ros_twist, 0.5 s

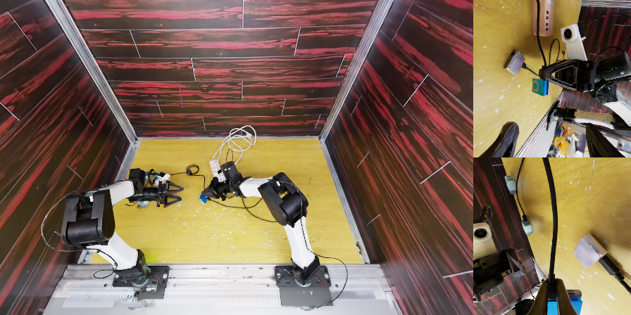R 327 91 69, 2 87 -49, -19 -48 -85, 10. L 294 192 118, 18 -92 -36, 18 -32 93, 69. Camera -128 -64 891, 63 1 -78, 0 -100 -1

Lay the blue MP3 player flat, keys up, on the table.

right_twist: {linear: {x: 0.011, y: 0.001, z: 0.047}, angular: {x: 0.49, y: 0.01, z: -0.13}}
right_gripper: {position: 0.000}
left_twist: {linear: {x: -0.015, y: -0.019, z: 0.002}, angular: {x: -0.23, y: 0.07, z: 0.17}}
left_gripper: {position: 0.069}
